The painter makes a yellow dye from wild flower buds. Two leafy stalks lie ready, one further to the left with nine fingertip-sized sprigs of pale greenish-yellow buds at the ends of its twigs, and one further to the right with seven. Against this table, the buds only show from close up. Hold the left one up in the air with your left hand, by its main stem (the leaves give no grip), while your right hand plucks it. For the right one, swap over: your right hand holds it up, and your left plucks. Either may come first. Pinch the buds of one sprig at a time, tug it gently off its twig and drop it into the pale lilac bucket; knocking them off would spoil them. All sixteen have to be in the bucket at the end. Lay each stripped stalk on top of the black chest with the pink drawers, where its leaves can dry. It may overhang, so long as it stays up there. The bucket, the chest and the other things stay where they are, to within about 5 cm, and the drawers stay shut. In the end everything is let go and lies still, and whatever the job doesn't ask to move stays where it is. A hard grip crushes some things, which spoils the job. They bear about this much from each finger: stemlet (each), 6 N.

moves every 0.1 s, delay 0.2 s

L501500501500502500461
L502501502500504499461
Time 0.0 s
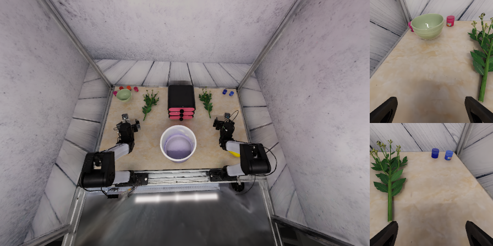C566 R584706353516540590599492486088 L409708344466548580594515531087

L508502506500509498479
L512504510500514497500
L519506516500519496500
L526504523502523495500
L534500530504525495500
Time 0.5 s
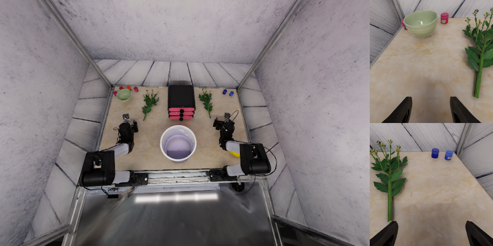C566 R584706353516540590599492486088 L411711344473551581596513524048

L536496533506524495500
L531493529506520496500
L528492524506517497500
L524491521506514498500
L522492519506512498500
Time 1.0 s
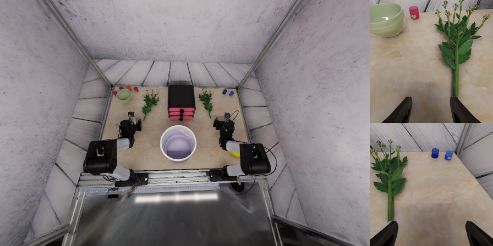C566 R584706353516540590599492486088 L421716352497554584600506500048

L520493517505511498500
L518492515505509499500
L515491514505508499500
L514491514505507499500
L513492513505507499500
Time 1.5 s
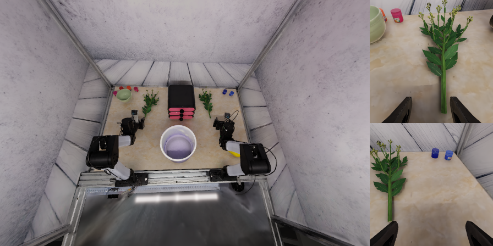C566 R584706353516540590599492486088 L427718357507554584599503490048

L513493513505507499500
L512492512505506500500
L510491511504505500500
L508490509505504500500
L506490508504503500500
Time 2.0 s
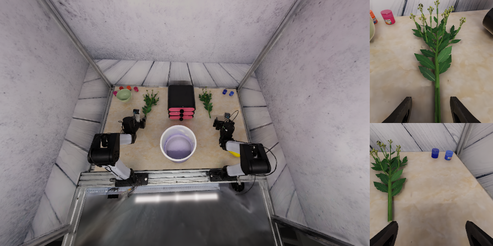C566 R584706353516540590599492486088 L430718359512553584599501485048

L505492507504503500500
L505492507504503500500
L504493506503503500500
L503495504502502500500
L502497502
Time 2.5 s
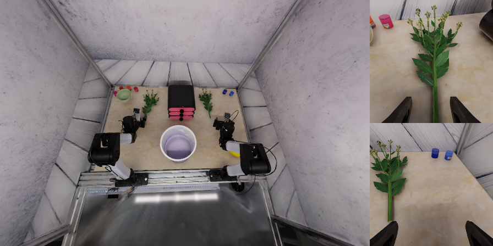C566 R584706353516540590599492486088 L430717360514551585599501483048

hold
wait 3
L500502502
L502505503
L503507504
L503507503
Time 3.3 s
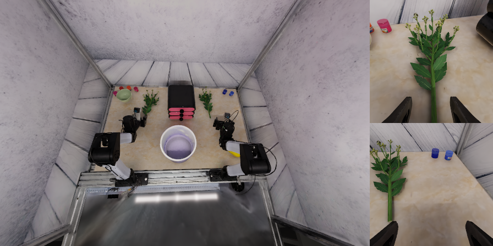C566 R584706353516540590599492486088 L431716361515550585598502481048

L501506504
L501505505
L501505505
L500505504
L498506503
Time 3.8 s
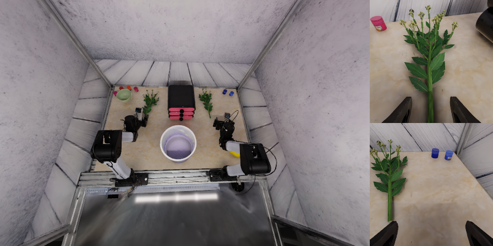C566 R584706353516540590599492486088 L433719363517550585598502480048

L497507502
L497509501
L497507501
L497507501
L496507501
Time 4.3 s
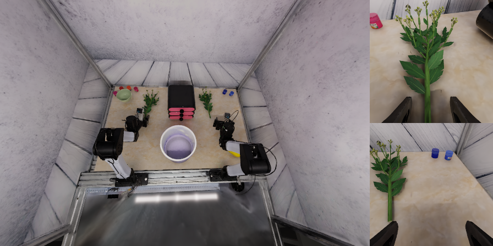C566 R584706353516540590599492486088 L434722364517550585598502479048

L496509500
L496509500
L496508500
L496508500
L496510499
